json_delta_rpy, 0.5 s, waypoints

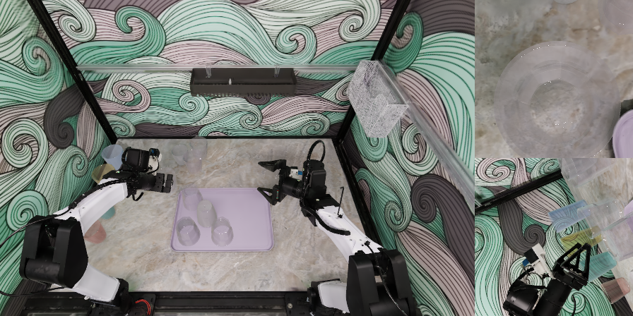R 343 -135 223, 53 81 -25, -42 0 -91, 96. L 396 246 124, 57 -9 -81, -15 -99 0, 96. Camera -129 -58 877, 65 0 -76, 0 -100 -1

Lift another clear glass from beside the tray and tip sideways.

{"right": {"position": {"x": -0.1, "y": 0.0, "z": 0.2}, "grip": 1.00}, "left": {"position": {"x": 43.2, "y": -5.2, "z": -45.5}, "rotation": {"roll": 0.0, "pitch": -0.6, "yaw": 0.3}, "grip": 1.00}}
